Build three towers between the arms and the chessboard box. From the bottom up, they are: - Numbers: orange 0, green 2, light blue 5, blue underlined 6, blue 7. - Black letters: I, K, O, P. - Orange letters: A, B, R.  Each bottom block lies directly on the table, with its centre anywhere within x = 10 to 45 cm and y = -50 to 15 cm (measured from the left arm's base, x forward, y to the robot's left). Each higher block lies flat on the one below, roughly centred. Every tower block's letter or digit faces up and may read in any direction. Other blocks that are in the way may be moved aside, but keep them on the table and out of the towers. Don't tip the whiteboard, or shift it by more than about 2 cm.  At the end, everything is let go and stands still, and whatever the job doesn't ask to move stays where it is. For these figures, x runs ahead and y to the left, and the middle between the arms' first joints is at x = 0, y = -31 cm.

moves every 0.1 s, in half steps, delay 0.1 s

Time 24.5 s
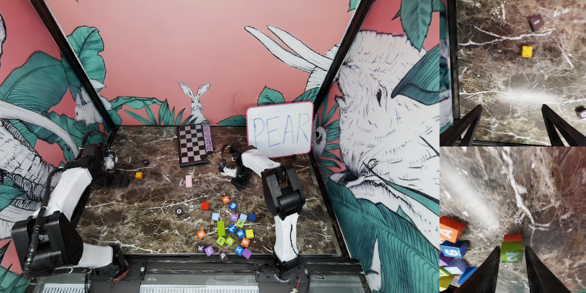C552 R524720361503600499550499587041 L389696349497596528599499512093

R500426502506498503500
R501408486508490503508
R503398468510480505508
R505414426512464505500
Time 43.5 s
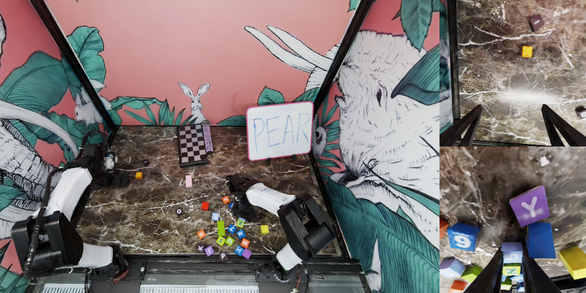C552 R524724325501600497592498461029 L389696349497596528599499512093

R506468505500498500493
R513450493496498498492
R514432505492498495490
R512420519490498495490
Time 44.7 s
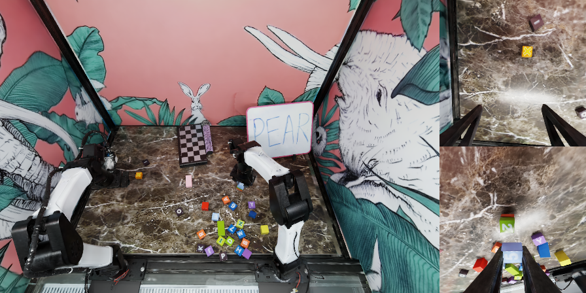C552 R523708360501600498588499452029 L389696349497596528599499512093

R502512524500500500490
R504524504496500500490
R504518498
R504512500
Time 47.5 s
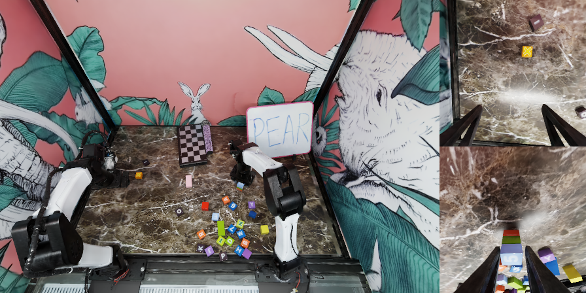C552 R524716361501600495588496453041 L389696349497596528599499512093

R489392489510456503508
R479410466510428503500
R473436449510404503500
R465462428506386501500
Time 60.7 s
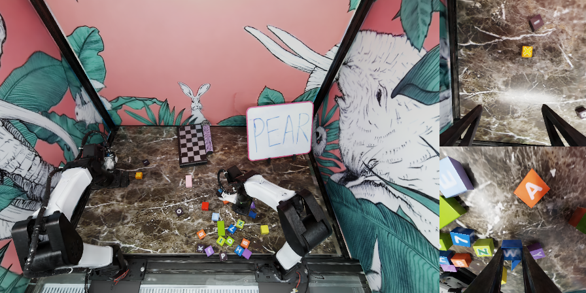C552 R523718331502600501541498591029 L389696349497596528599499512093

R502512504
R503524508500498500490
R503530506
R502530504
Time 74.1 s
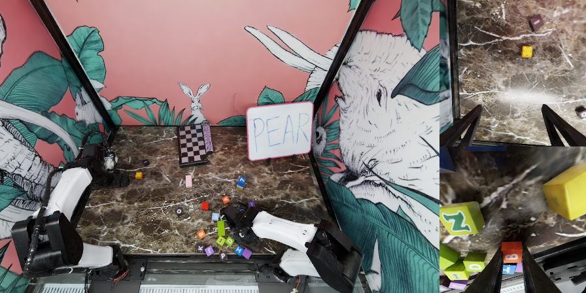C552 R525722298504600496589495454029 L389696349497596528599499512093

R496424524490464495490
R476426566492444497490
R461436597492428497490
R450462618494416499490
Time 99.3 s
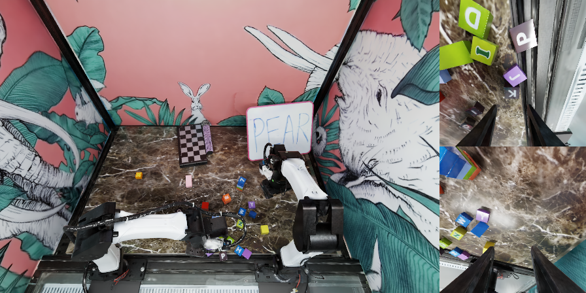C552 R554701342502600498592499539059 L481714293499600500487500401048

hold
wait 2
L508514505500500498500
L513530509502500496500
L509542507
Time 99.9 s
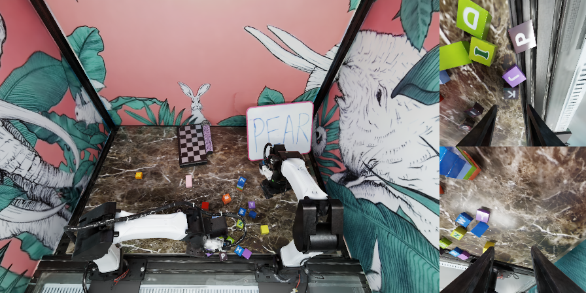C552 R554701342502600498592499539059 L481715293499600499487499401048

L502546504
L498540504500498500500
L498534504
L498524504500498500500
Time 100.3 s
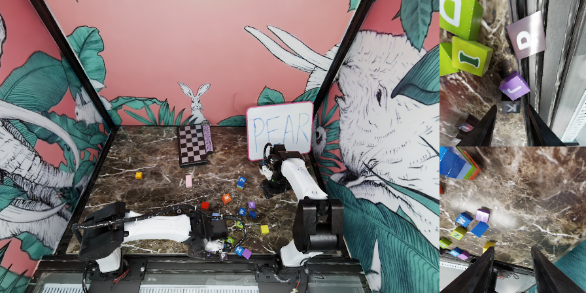C552 R554701342502600498592499539059 L481722293499600499486499401048

L494516503
L494508503500500502473
L494504503500500502473
L500494504502500500485
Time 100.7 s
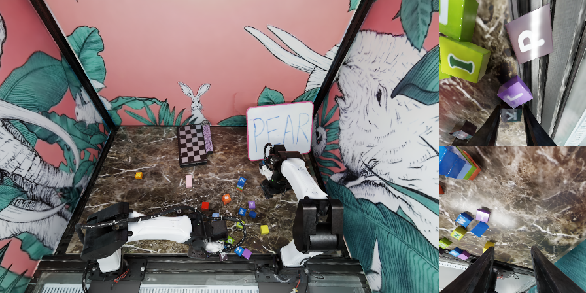C552 R554701342502600498592499539059 L482724293499600499486499401028

L505484507502498496493
L497462506502496498494
L489440505500494502494
L486414519502484500504
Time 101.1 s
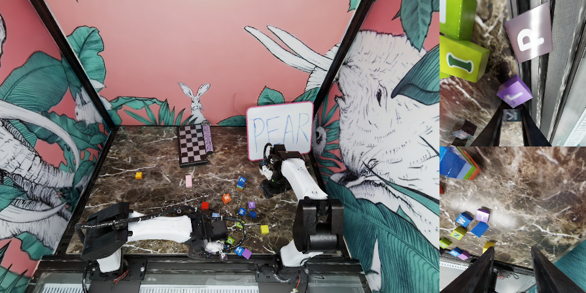C552 R554701342502600498592499539059 L481723293499600499486499401028

L485396535503472494500
L469408573503450492500
L454428602503434494490
L447464609502432498490
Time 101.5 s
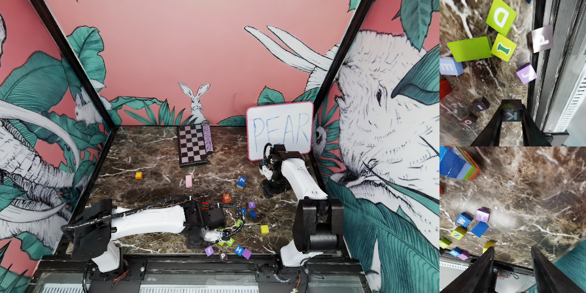C552 R554701342502600498592499539059 L479710303502600500506500400028

L452488602500436502504
L465508569500454502500
L475522546500468502500
L484528519500484502490
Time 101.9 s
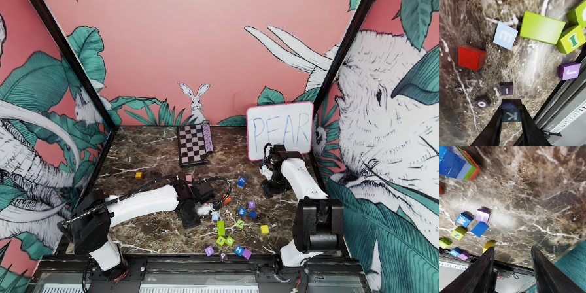C552 R554701342502600498592499539059 L471711317500600499533499406028

L487528505500494502490
L492518499500498502504
L496510502
L496504504
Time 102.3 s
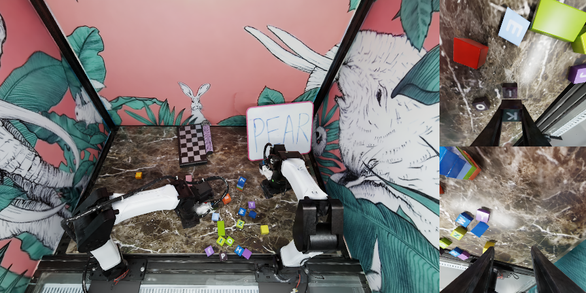C552 R554701342502600498592499539059 L470714317500600499534499406028

L496502502502496500490
L494502501
L494502501500496502504
L494500501
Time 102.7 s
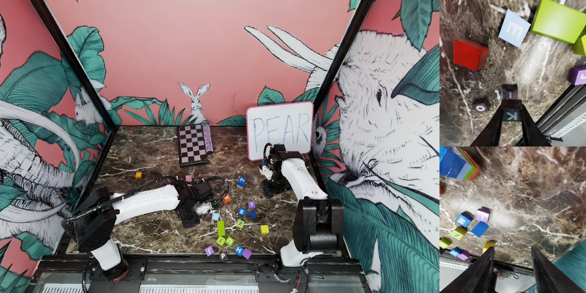C552 R554701342502600498592499539059 L470714317500600499534499406028

L496500502
L498500502502498500490
L498500502502500500504
hold
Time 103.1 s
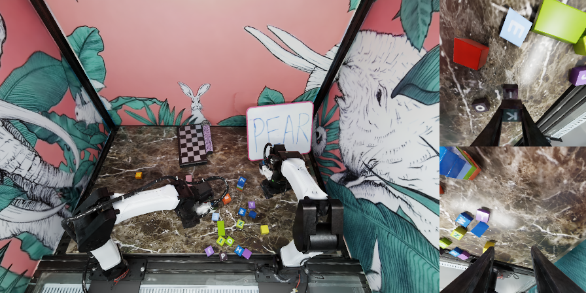C552 R554701342502600498592499539059 L470714317500600499535499406028

hold
L500498502500500500490
L502502504502498496490
L503508508507494493504
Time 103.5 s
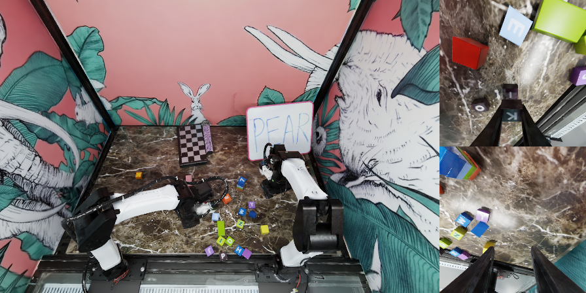C552 R554701342502600498592499539059 L470715317500600499535499406028

L500526504502496496500
L500536502500496500490
L502530502
L500526500500500502504
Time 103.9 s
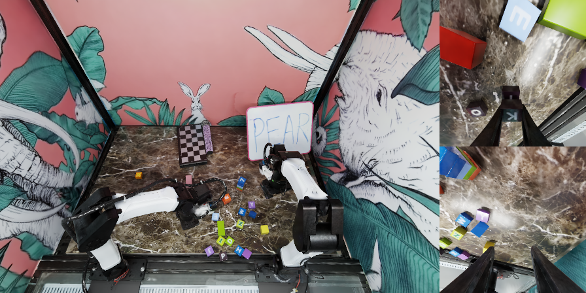C552 R554701342502600498592499539059 L469718317500600499537499407028

L498518500500500502514
L500510500500500502513
L504498502500500500509
L507488507502500498500
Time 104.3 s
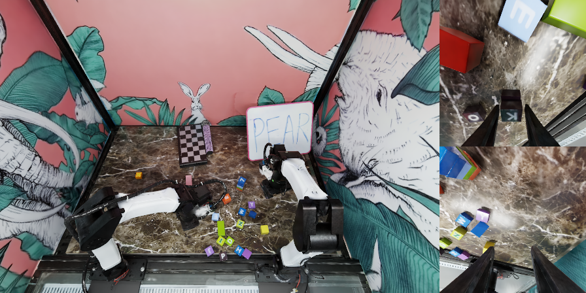C552 R554701342502600498592499539059 L469720317500600499537499407040

L502468502
L498446500500502500500
L493426511502500498508
L490412523505496494508
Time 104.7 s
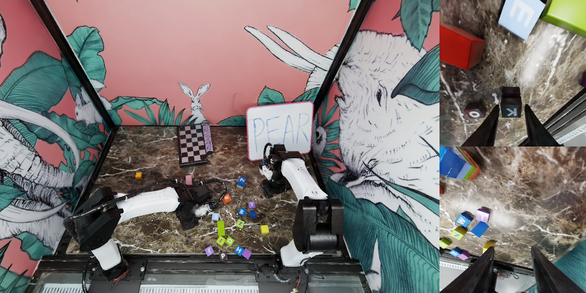C552 R554701342502600498592499539059 L469718317499600499537499407042

L460438538502486496505
L433468546500480500500
L429488551500478502500
L437496548500480500500
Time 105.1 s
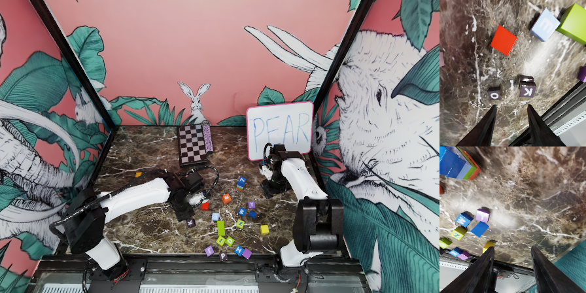C552 R554701342502600498592499539059 L461710326502600501550500413049

L459508534500488500500
L474520522498494500500
L489524507
L496526500498504502500
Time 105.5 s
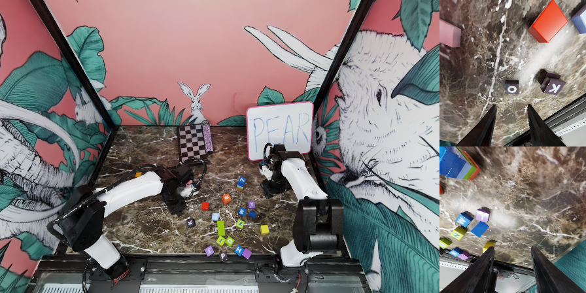C552 R554701342502600498592499539059 L454712330500600500557500418049

L500520498
L502514498
L504508500
L502506500
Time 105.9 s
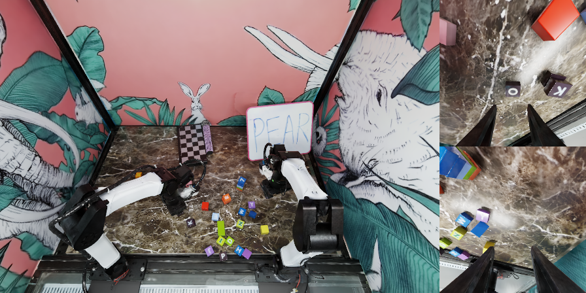C552 R554701342502600498592499539059 L454713330500600500557500418049

L502506498
L502506498
L502506498
hold
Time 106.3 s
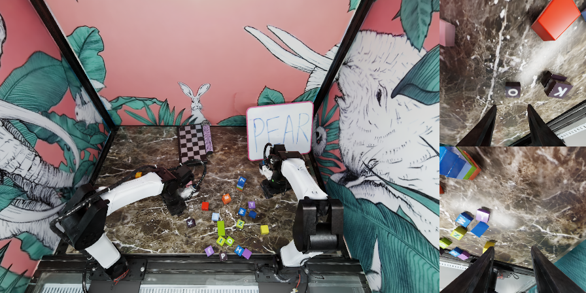C552 R554701342502600498592499539059 L454714330499600500556500417049

hold
hold
hold
L508514503500498498500
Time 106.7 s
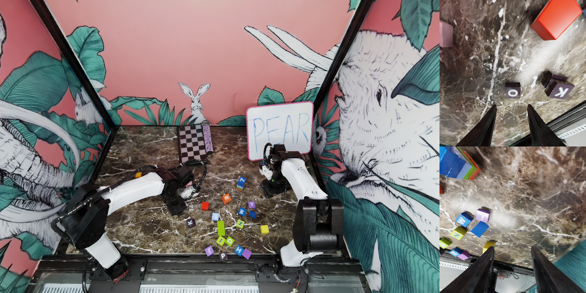C552 R554701342502600498592499539059 L454714330499600499555500417049

L515530508
L514542505
L508546501
L504538498
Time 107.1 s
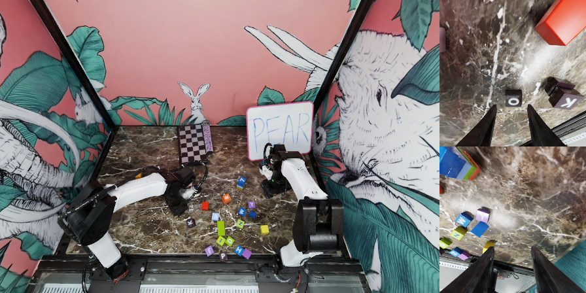C552 R554701342502600498592499539059 L455720331499600499555500417049

L502530498500496498500
L504520498
L502514498
L502508498500496500472
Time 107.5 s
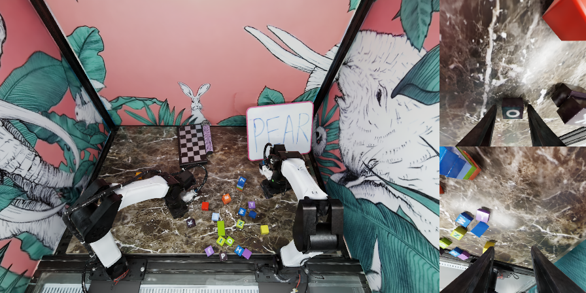C552 R554701342502600498592499539059 L454724330499600499555500417049

L502504498500496500472
L506492503502498498485
L509484507504498496493
L504462500502496498493
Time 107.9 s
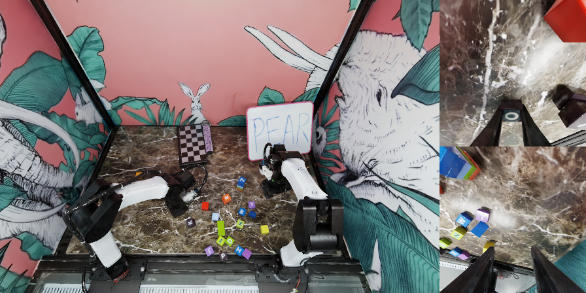C552 R554701342502600498592499539059 L454724330499600499555500417029

L499440492498496500493
L508412485500500500490
L516394477502504498490
L542394460504512496490
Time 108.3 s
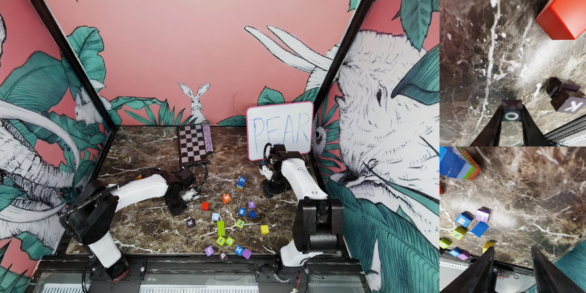C552 R554701342502600498592499539059 L456716329499600499554500416029

L558402445505520494490
L564440440502522496490
L560470443500520498490
L538500459498512500490
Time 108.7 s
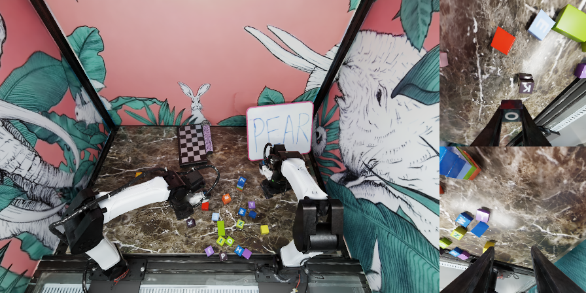C552 R554701342502600498592499539059 L466707320501600501540501409029

L525514472498506500490
L509520489498500502490
L498522496
L496516498
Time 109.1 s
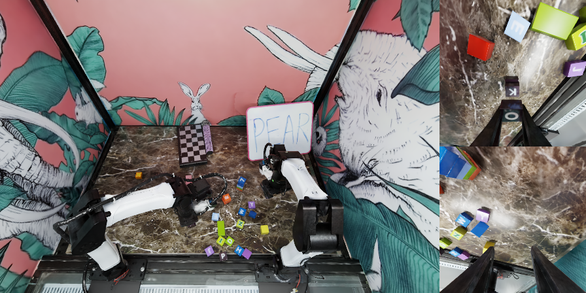C552 R554701342502600498592499539059 L469709317499600500536500407029

L498508500
hold
hold
hold
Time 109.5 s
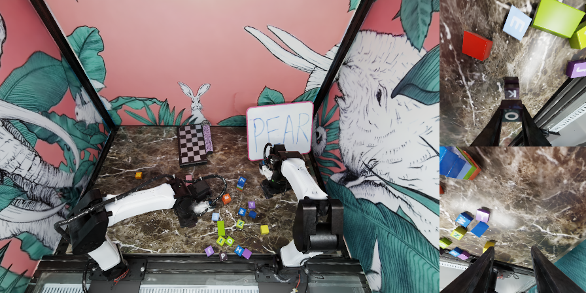C552 R554701342502600498592499539059 L468710317499600500536500407029

hold
L506512505500492500490
L511524511500486498490
L509534511500488500504
L503534506500492500500
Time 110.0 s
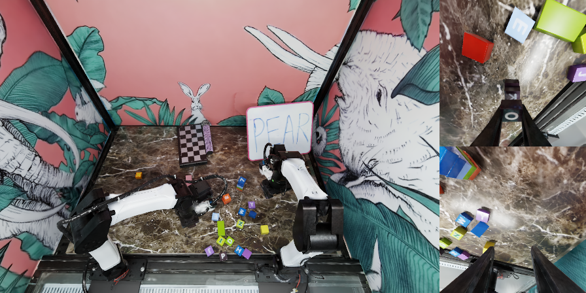C552 R554701342502600498592499539059 L470713317499600500539500408028

L500524504500496500490
L498516502
L498508504500498498514
L498504502500498500513
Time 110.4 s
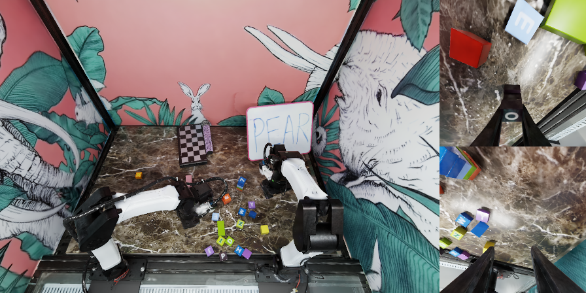C552 R554701342502600498592499539059 L469716317499600499540500408031

L502494504502498498510
L507482509503498494500
L500462500502494498500
L493440493500490500500
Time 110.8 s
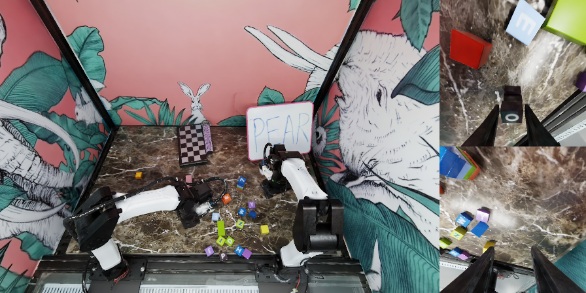C552 R554701342502600498592499539059 L469717317499600499541500409041

L508418485500474500508
L522400478502458496508
L555424453502430498500
L573456429500406502500
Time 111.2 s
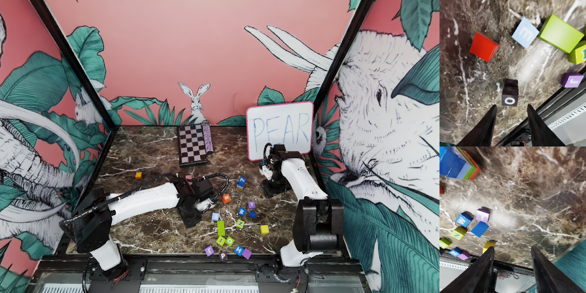C552 R554701342502600498592499539059 L473706316500600500555500417048

L583482412498384504500
L583498408497368506500
L587498412498360504500
L595490415500354498500
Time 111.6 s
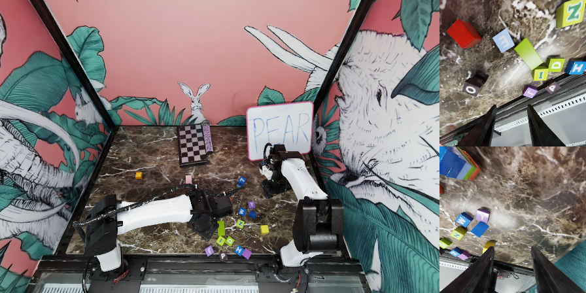C552 R554701342502600498592499539059 L486705302499600499586501448048

L596500425501364494500
L589514432499374492500
L557536451500408498500
L531548469500440500500
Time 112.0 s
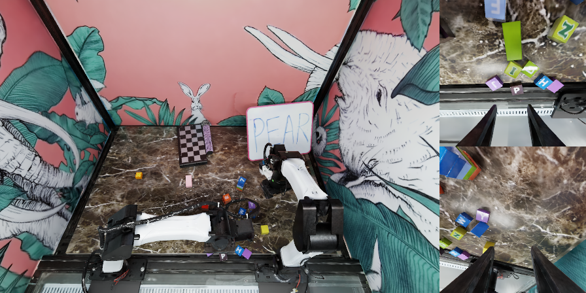C552 R554701342502600498592499539059 L502709289501600500599499511048

L509538489500468502500
L496528502500486504500
L494516503502494504500
L494510503
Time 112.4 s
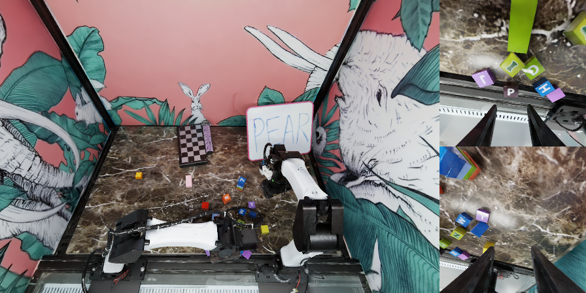C552 R554701342502600498592499539059 L503713286501600499598499522048

L494508503
L492506503
L492506503
L492506503
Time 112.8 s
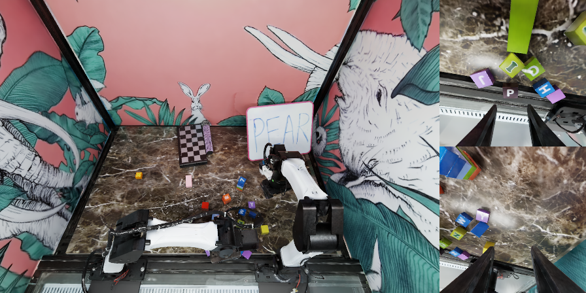C552 R554701342502600498592499539059 L503714286501600499597499523048

L494504503
L494502503
L494500503
L496498504
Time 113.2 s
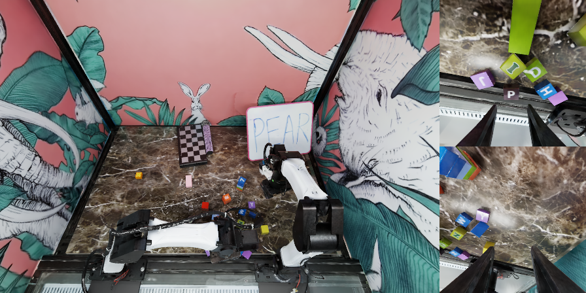C552 R554701342502600498592499539059 L503714287500600500597500523048

L496498502
hold
hold
hold
